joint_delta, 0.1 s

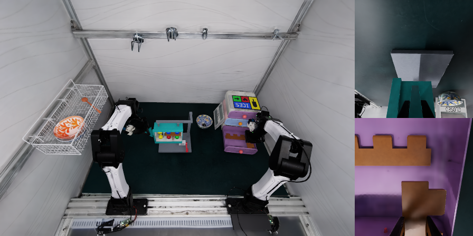R joints -17 101 73 -52 -2 -11, 343 -402 83, 17 -2 -98, -10 -99 1, 25. L joints -2 111 97 -76 25 -91, 364 228 145, -1 -42 -91, 100 0 -2, 10. Camera -125 64 865, 64 -2 -76, -1 -100 1

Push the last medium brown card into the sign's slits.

R503420469482489497494 L500500500500500500490
